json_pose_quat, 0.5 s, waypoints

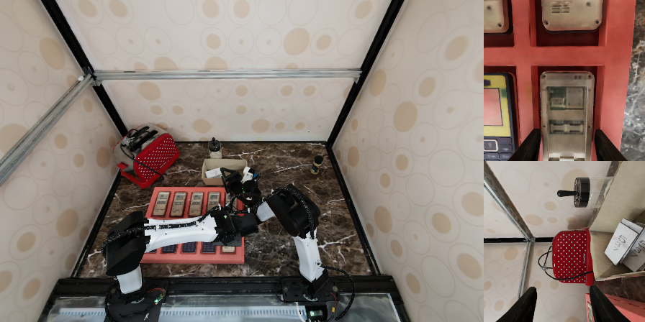R 422 14 138, 77 64 0, 0 0 -100, 55. L 170 -11 69, 29 1 -96, -2 -100 -1, 52. Camera -129 -55 885, 64 -1 -77, -1 -100 0
{"right": {"position": [0.422, 0.014, 0.138], "rotation": [0.640, -0.641, 0.302, -0.299], "gripper": 0.055}, "left": {"position": [0.170, -0.011, 0.069], "rotation": [0.005, -0.989, 0.009, -0.148], "gripper": 0.052}}

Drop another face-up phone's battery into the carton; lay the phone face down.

{"right": {"gripper": 0.056}, "left": {"position": [0.169, -0.008, 0.092], "rotation": [0.003, -0.989, 0.009, -0.147], "gripper": 0.049}}
